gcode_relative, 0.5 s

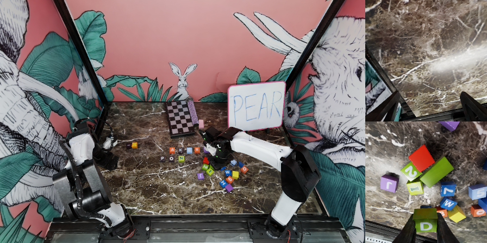R 245 -96 80, 0 0 -100, 51 -86 0, 29. L 248 424 100, 8 -3 -100, -34 -94 0, 92. Camera -123 87 863, 64 -2 -77, -1 -100 2

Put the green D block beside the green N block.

T1 G91 G1 X61.5 Y91.3 Z-28.4 A-0.2 B-0.3 C-21.9 S17.9
T2 G91 G1 X0.0 Y0.0 Z0.0 A0.0 B0.0 C0.0 S92.9
